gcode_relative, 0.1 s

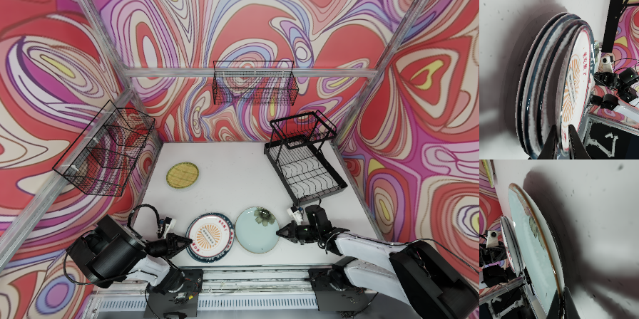R 162 -108 28, 15 80 -58, -13 -56 -82, 6. L 123 269 54, 29 -83 -47, 19 -44 88, 12. Camera -51 62 794, 63 0 -77, -1 -100 0

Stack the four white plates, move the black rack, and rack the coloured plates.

T1 G91 G1 X0.4 Y0.4 Z1.7 A0.0 B0.0 C0.0 S0.0
T2 G91 G1 X-1.6 Y5.6 Z3.3 A0.1 B0.0 C0.2 S11.9
